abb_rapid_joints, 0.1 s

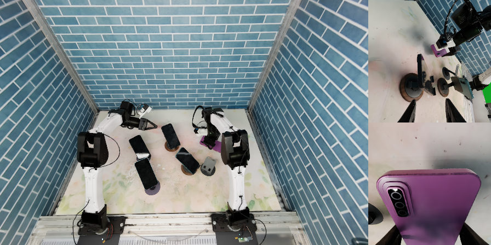R joints 10 128 108 -76 7 -51, 408 -255 53, -8 -12 -99, 87 -50 -1, 71. L joints -7 132 111 -51 68 19, 468 89 152, 1 -93 -36, -64 -28 72, 39. Camera -124 -76 884, 65 -1 -76, -2 -100 -1
T_ROB_R: MoveAbsJ [10.1,128.0,107.8,-75.6,6.6,-50.8], vmax, fine, tool0;
T_ROB_R: g_MoveTo 71.1;
T_ROB_L: MoveAbsJ [-6.7,131.8,111.2,-50.6,67.9,19.3], vmax, fine, tool0;
T_ROB_L: g_MoveTo 38.7;

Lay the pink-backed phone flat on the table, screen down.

T_ROB_R: g_MoveTo 60.3;
T_ROB_L: MoveAbsJ [-7.1,132.9,110.7,-47.4,67.5,8.9], vmax, fine, tool0;
T_ROB_L: g_MoveTo 38.3;
